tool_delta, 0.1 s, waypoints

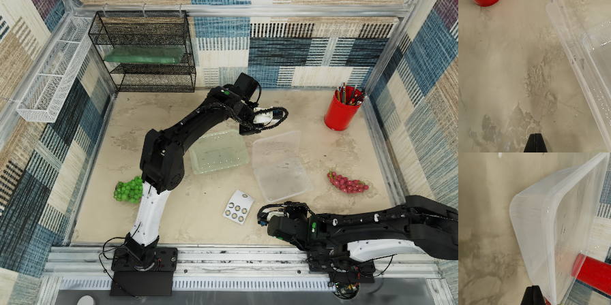R 189 872 353, -4 59 81, -4 -81 59, 0. L 100 754 584, 57 81 17, -4 24 -97, 0. Camera 925, -1 84 54, 100 1 0

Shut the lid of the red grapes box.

R504495505501501498500 L500501510501498498500
